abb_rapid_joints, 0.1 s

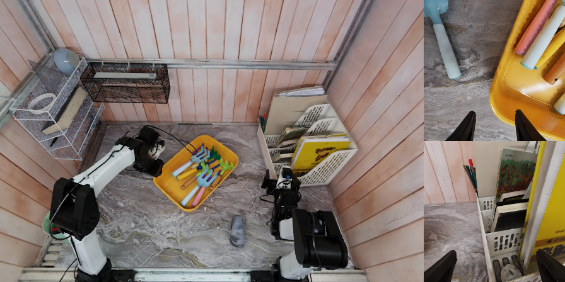R joints -4 91 12 71 4 0, 368 -344 126, 98 -15 -15, -15 -99 1, 89. L joints -18 109 89 -59 0 1, 386 175 111, 19 -6 -98, -34 -94 -1, 44. Camera -82 -72 933, 61 1 -79, 1 -100 0
T_ROB_R: MoveAbsJ [-4.5,90.9,12.1,71.3,4.2,-0.3], vmax, fine, tool0;
T_ROB_R: g_MoveTo 88.8;
T_ROB_L: MoveAbsJ [-18.4,109.0,89.2,-58.6,-0.2,1.1], vmax, fine, tool0;
T_ROB_L: g_MoveTo 44.4;

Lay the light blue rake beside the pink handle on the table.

T_ROB_L: MoveAbsJ [-28.9,103.0,82.4,-59.4,0.1,2.5], vmax, fine, tool0;
T_ROB_L: g_MoveTo 44.9;
